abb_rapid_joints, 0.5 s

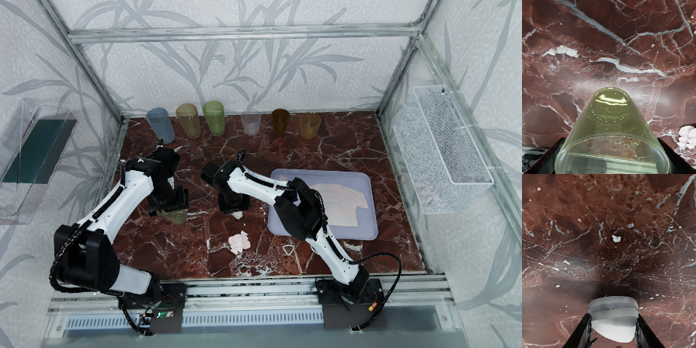R joints 53 135 112 -68 0 43, 276 52 27, -2 -2 -100, 15 -99 1, 37. L joints -14 85 66 -71 0 -27, 240 243 122, -1 0 -100, 21 -98 0, 72. Camera -132 -36 963, 51 0 -86, -2 -100 -1
T_ROB_R: MoveAbsJ [52.6,134.8,112.1,-68.0,0.0,43.4], vmax, fine, tool0;
T_ROB_R: g_MoveTo 36.9;
T_ROB_L: MoveAbsJ [-14.1,84.7,66.0,-70.6,-0.1,-26.6], vmax, fine, tool0;
T_ROB_L: g_MoveTo 72.3;

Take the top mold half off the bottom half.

T_ROB_R: MoveAbsJ [51.7,121.1,97.2,-67.2,0.0,42.5], vmax, fine, tool0;
T_ROB_R: g_MoveTo 23.9;
T_ROB_L: MoveAbsJ [-14.1,84.7,66.0,-70.6,-0.1,-26.7], vmax, fine, tool0;
T_ROB_L: g_MoveTo 51.9;
